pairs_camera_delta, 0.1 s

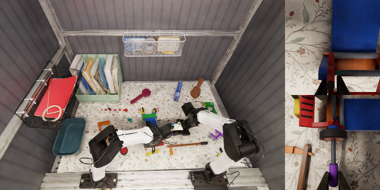R 207 247 882, -51 62 60, -19 -76 62, 13. L 51 296 858, -5 40 91, 98 -14 11, 13. Camera 894, 0 -63 -78

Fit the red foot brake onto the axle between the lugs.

R: position x=-9 y=+0 z=+0 rotation rx=+0.0 ry=-0.1 rz=+0.4 grip=-13 | L: position x=+0 y=+0 z=+0 rotation rx=+0.0 ry=+0.1 rz=-0.1 grip=-1
